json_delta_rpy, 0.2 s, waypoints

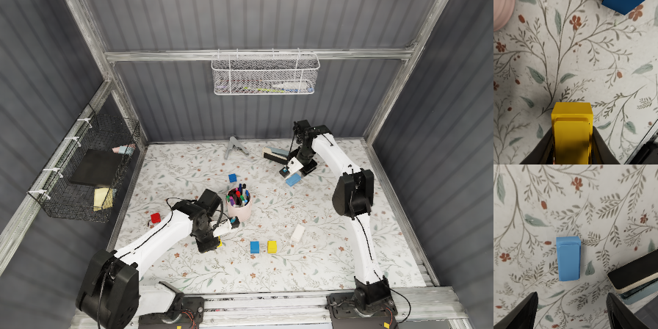R 494 -164 83, 13 10 -99, 80 58 16, 67. L 190 182 74, 4 -14 -99, -94 -35 1, 31. Camera -128 60 889, 63 -1 -77, -3 -100 -1

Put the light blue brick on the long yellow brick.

{"right": {"position": {"x": 0.0, "y": 0.0, "z": 0.2}, "rotation": {"roll": 0.0, "pitch": -0.1, "yaw": 0.0}}, "left": {"position": {"x": -6.4, "y": -28.2, "z": 7.0}, "rotation": {"roll": -0.5, "pitch": -0.7, "yaw": -3.1}, "grip": 0.20}}
